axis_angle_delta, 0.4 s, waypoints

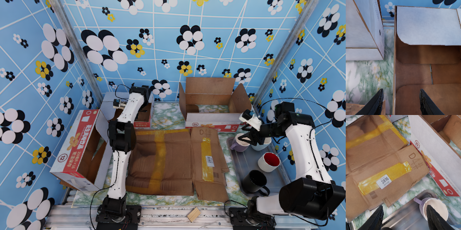R 295 -260 264, 34 58 -74, 86 -51 -1, 59. L 483 342 152, 10 65 -76, 99 -3 11, 49. Camera -124 62 886, 64 1 -76, 2 -100 1

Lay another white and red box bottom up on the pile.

right position: 0.0 0.0 -0.1; rotation: 0.22 0.97 -0.01 0.2; gripper: 6.0
left position: -1.0 1.3 -0.8; rotation: 0.59 0.79 0.15 5.5; gripper: 5.0
